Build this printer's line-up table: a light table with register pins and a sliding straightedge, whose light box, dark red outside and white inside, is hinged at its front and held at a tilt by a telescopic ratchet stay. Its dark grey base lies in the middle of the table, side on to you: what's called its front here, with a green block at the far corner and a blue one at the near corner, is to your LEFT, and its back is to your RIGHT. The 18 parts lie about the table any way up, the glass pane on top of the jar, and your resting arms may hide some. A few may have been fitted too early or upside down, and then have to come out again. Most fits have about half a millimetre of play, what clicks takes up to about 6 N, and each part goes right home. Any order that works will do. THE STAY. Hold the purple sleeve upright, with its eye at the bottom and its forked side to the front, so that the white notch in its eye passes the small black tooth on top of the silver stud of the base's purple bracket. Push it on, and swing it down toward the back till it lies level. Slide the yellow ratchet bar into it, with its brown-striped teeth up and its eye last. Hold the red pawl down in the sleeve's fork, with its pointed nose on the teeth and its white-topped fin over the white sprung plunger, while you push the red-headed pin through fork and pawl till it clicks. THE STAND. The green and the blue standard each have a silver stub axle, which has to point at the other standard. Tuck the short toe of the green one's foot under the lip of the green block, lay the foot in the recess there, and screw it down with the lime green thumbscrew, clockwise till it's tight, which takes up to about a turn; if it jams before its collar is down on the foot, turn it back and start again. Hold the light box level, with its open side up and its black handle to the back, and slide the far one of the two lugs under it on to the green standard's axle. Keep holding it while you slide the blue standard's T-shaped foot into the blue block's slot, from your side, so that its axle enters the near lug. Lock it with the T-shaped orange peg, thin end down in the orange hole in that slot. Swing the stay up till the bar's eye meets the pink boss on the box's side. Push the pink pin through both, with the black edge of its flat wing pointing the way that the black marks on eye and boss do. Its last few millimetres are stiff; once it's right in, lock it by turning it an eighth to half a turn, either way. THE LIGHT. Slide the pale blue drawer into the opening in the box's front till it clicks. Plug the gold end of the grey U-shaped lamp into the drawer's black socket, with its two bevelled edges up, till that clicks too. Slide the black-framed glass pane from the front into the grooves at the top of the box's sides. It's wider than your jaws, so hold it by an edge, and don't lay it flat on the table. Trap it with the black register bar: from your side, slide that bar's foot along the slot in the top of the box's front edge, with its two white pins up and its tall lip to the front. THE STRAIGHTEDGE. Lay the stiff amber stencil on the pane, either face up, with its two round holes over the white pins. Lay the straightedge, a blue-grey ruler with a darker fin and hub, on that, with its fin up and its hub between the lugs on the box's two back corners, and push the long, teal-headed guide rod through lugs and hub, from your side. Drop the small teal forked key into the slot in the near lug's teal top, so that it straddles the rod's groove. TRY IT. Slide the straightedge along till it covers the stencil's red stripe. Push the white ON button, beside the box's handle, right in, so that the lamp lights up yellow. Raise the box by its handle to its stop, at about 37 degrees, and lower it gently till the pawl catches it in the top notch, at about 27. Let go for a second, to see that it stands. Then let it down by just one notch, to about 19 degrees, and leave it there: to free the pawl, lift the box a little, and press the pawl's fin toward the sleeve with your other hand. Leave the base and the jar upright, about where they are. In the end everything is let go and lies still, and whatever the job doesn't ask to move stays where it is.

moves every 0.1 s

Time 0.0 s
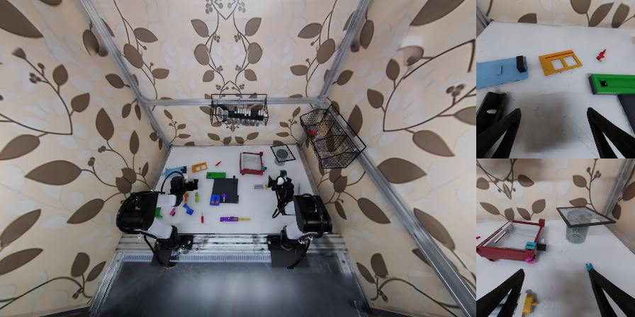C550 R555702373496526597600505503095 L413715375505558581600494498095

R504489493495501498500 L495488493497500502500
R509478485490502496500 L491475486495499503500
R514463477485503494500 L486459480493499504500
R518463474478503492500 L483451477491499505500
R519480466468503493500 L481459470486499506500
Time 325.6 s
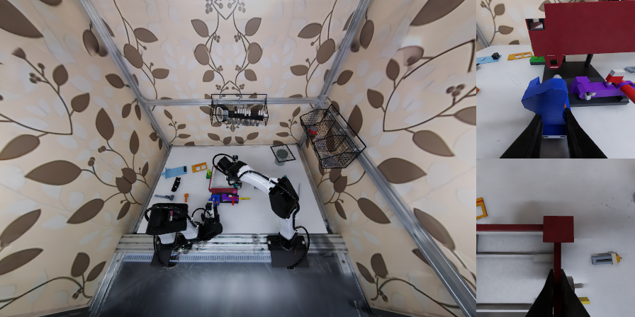C550 R490695369505586551600497496008 L457717332505527596600500495030

L499497504501497497490
L499497504501497497490
L499497504501497497490
L499497504501497497490
L499497504501498497490
L499497504501497497490
L499497503501497497490
L499497502501497496490
L499497502501497496490
L499497501501497496490
L499497501501497496490
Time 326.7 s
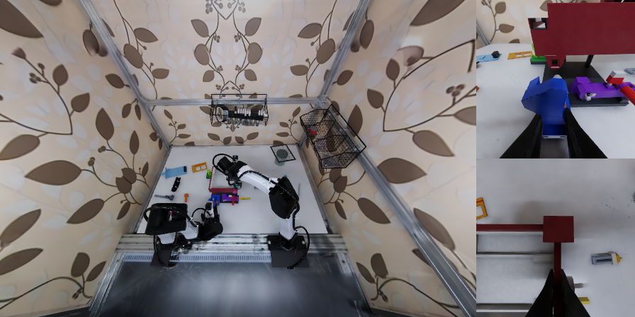C550 R490695369505586551600497496008 L457717332505527596600498496030

L499497501501497497490
L499497501502498498490
L499497501502498498490
L499497501502498498490
L499497501502498498490
L499497501502498498490
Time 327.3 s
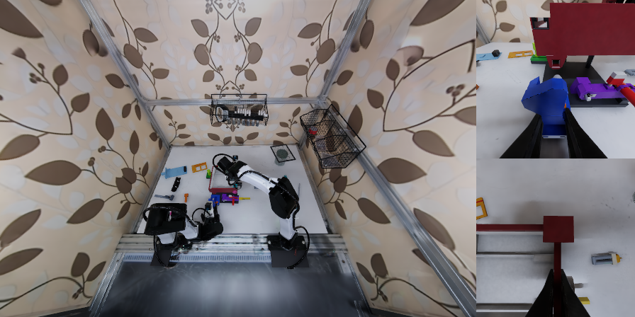C550 R490695369505586551600497496008 L457717332504528596600497496030

L499497501
L499497501
L499497500
L499497500
L498497499
L499497499
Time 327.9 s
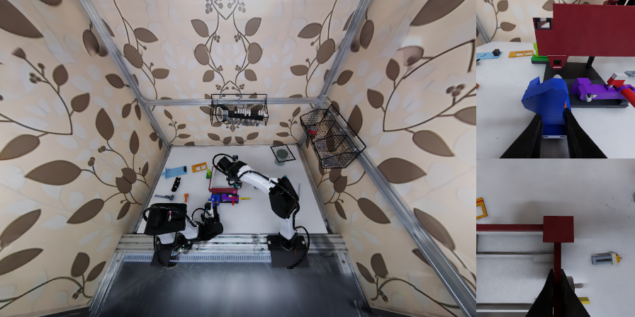C550 R490695369505586551600497496008 L457717332504527596600495497030

L499497499
L498498499
L498498499
L498498499
L498498500
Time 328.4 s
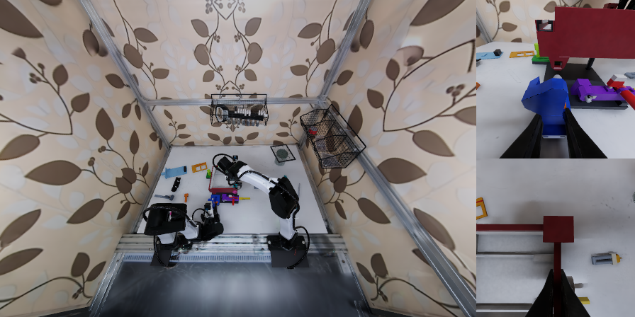C550 R490695369505586551600497496008 L457716332503527596600494498030

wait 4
L499500501
L499500502
L499500503
L500500504
L500500506
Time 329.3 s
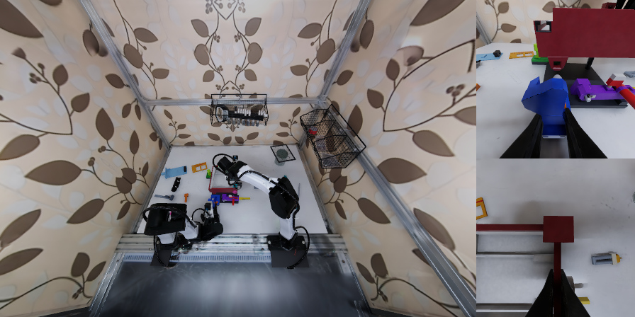C550 R490695369505586551600497496008 L457716332504526596600496497030

L500500507501500500490
L501500509
L500500510
L500499509
L500500500500500500490
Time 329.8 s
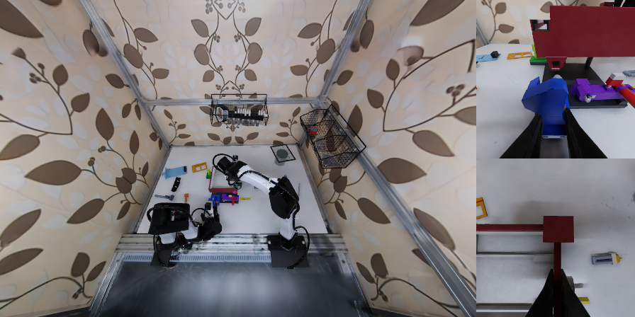C550 R490695369505586551600497496008 L457717333506526596600496495030

hold
hold
hold
hold
L500500502
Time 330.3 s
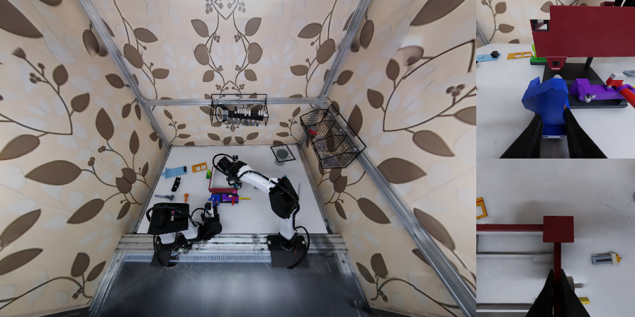C550 R490695369505586551600497496008 L457717333506526596600496495030

L500500504500498500490
L500500506
L500500508
L501500511
L500500500500500500490
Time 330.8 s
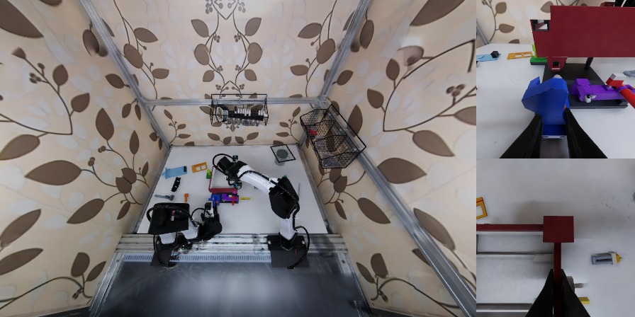C550 R490695369505586551600497496008 L457717333505526596600496495030

hold
hold
hold
hold
hold
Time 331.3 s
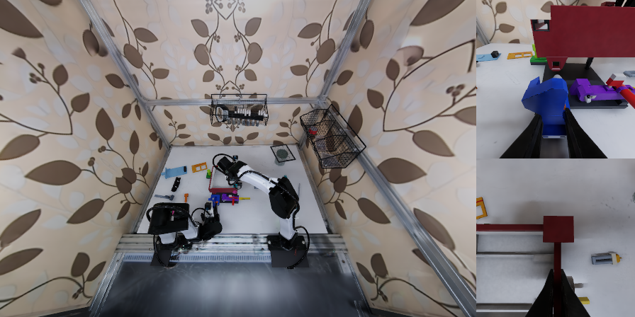C550 R490695369505586551600497496008 L457717333505526596600496496030

L500500500500499499490
L501501500
hold
L501501500500499498490
L502501501
